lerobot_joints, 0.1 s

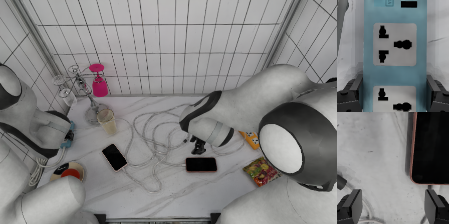R joints 21 -6 0 -164 48 158 21, 332 -166 90, 1 30 -95, -100 -1 -1, 55. L joints 32 20 -14 -148 -55 182 21, 419 500 23, 25 3 -97, 15 -99 1, 47. Camera -111 -49 892, 63 0 -78, -1 -100 -1
{"right_j1.pos": 21.1, "right_j2.pos": -6.3, "right_j3.pos": -0.1, "right_j4.pos": -164.3, "right_j5.pos": 47.7, "right_j6.pos": 158.2, "right_j7.pos": 20.7, "right_grip.pos": 64, "left_j1.pos": 31.7, "left_j2.pos": 19.8, "left_j3.pos": -13.8, "left_j4.pos": -147.7, "left_j5.pos": -55.0, "left_j6.pos": 182.2, "left_j7.pos": 20.7, "left_grip.pos": 56}

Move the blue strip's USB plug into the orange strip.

{"right_j1.pos": 22.1, "right_j2.pos": -6.9, "right_j3.pos": 2.3, "right_j4.pos": -161.0, "right_j5.pos": 42.5, "right_j6.pos": 154.5, "right_j7.pos": 27.2, "right_grip.pos": 49, "left_j1.pos": 31.7, "left_j2.pos": 19.8, "left_j3.pos": -13.8, "left_j4.pos": -147.7, "left_j5.pos": -55.0, "left_j6.pos": 182.2, "left_j7.pos": 20.7, "left_grip.pos": 9}
